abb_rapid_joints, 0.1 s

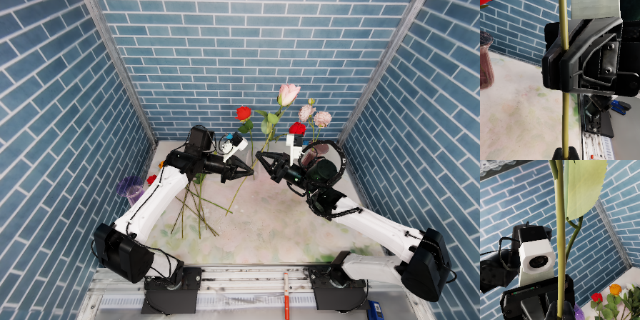R joints 40 70 50 35 -23 36, 266 -2 419, 44 86 25, 83 -28 -48, 4. L joints -24 80 81 -40 64 14, 244 30 364, -6 -96 -28, -94 -5 35, 4. Camera -145 73 876, 65 -2 -76, -1 -100 1
T_ROB_R: MoveAbsJ [39.9,69.5,50.5,35.1,-23.0,35.9], vmax, fine, tool0;
T_ROB_R: g_MoveTo 3.8;
T_ROB_L: MoveAbsJ [-23.8,80.3,81.0,-39.8,64.1,14.5], vmax, fine, tool0;
T_ROB_L: g_MoveTo 4.0;

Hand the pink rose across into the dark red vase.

T_ROB_R: MoveAbsJ [40.0,69.5,50.5,35.4,-23.7,36.2], vmax, fine, tool0;
T_ROB_R: g_MoveTo 0.0;
T_ROB_L: MoveAbsJ [-23.9,80.3,81.0,-39.8,64.0,14.4], vmax, fine, tool0;
T_ROB_L: g_MoveTo 25.6;
